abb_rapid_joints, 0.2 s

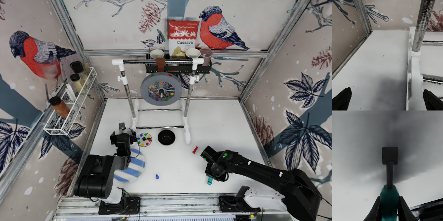R joints 44 73 38 -55 1 70, 133 -181 41, 1 0 -100, -45 -89 0, 21. L joints -4 88 20 46 -19 -1, 379 337 98, 89 28 -36, 25 -96 -12, 99. Camera -93 87 894, 63 -2 -77, -1 -100 1
T_ROB_R: MoveAbsJ [44.2,73.5,38.0,-54.7,1.3,70.2], vmax, fine, tool0;
T_ROB_R: g_MoveTo 20.7;
T_ROB_L: MoveAbsJ [-4.0,88.3,20.4,45.8,-19.3,-0.6], vmax, fine, tool0;
T_ROB_L: g_MoveTo 99.1;

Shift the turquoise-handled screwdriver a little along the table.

T_ROB_R: MoveAbsJ [42.7,71.9,38.1,-56.2,1.8,84.3], vmax, fine, tool0;
T_ROB_R: g_MoveTo 0.0;
